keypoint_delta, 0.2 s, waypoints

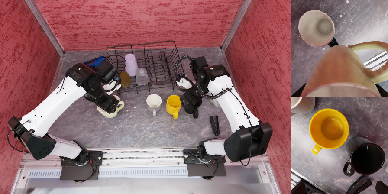R 200 706 392, -12 98 13, 74 0 68, 94. L -187 665 343, 6 100 7, 82 -1 -57, 83. Camera 889, -2 87 50, 100 2 0

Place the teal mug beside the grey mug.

R501501501500499498499500499 L547491535432507484580489536
